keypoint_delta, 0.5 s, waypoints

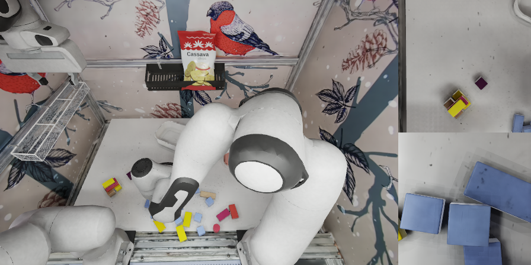R -182 780 286, 0 100 2, -24 -2 97, 29. L -414 302 456, 0 100 -3, 100 0 -1, 78. Camera 881, 0 76 65, 100 0 0

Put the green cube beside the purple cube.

R371510645515499509487501482 L500500500505500499496500500
